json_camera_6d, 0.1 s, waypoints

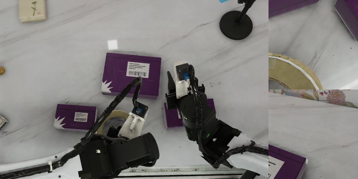R 117 -44 777, -20 -78 60, 97 -25 0, 35. L -4 126 761, 26 -15 96, 89 43 -17, 25. Camera 851, 0 -35 -94
{"right": {"position": [0.117, -0.044, 0.777], "rotation": [-0.148, -0.579, -0.801, 0.968, -0.251, 0.003], "gripper": 0.035}, "left": {"position": [-0.004, 0.126, 0.761], "rotation": [0.381, -0.893, -0.238, 0.889, 0.425, -0.172], "gripper": 0.025}}

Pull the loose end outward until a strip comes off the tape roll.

{"right": {"position": [0.097, -0.029, 0.760], "rotation": [-0.115, -0.544, -0.831, 0.984, -0.176, -0.021], "gripper": 0.034}, "left": {"position": [-0.034, 0.090, 0.721], "rotation": [0.335, -0.903, -0.269, 0.901, 0.391, -0.189], "gripper": 0.000}}
